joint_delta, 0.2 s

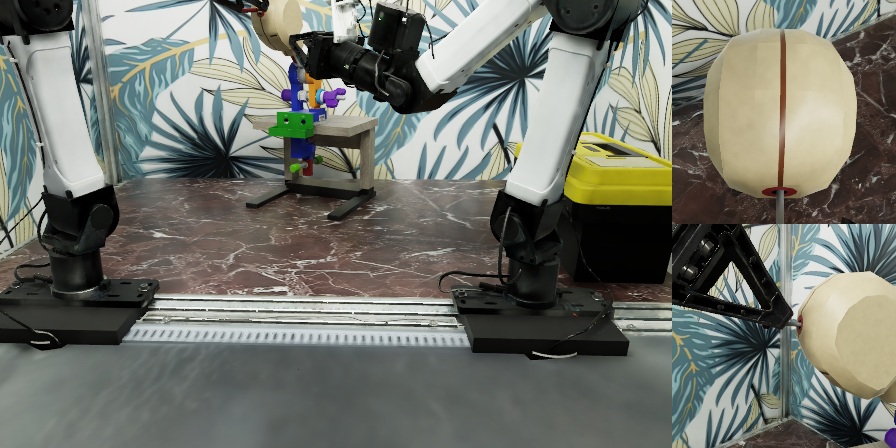R joints 49 78 40 55 -2 -1, 282 21 350, 61 74 28, 77 -64 1, 31. L joints -31 83 108 -59 -4 -3, 338 113 411, 73 -37 -58, -46 -89 0, 49. Camera -658 -73 354, 95 4 -32, 4 -100 0

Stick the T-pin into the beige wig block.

R500500500500500500499 L493474543426494497501
